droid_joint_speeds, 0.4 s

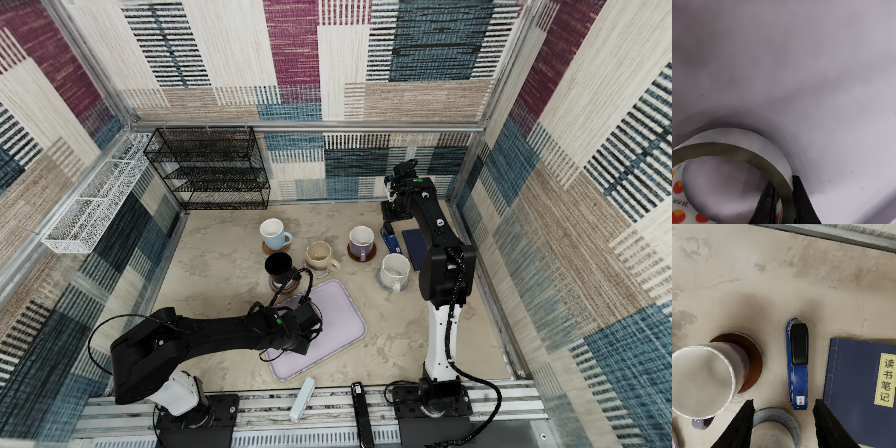R joints 4 125 122 -63 -3 -7, 518 -262 168, 40 8 -91, 19 -98 -1, 43. L joints -60 94 48 -31 -8 -39, 170 51 23, 22 -12 -97, -35 -94 4, 10. Camera -103 -59 901, 63 -1 -78, -4 -100 -1

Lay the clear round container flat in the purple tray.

[0.00, 0.00, 0.00, 0.00, 0.00, 0.00, 0.52, 0.00, 0.00, 0.00, -0.01, 0.00, 0.00, 1.00]
